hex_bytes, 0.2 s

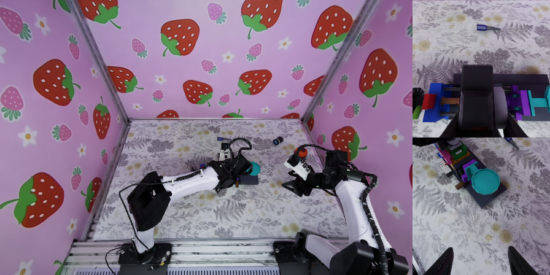R 335 701 357, -52 74 41, 63 1 78, 63. L 77 738 446, 2 69 72, 100 -1 -2, 44. Camera 883, 0 77 64, 100 0 0

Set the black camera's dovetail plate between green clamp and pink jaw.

80080080080080080050D7DA7FF8168067EB80BFFF
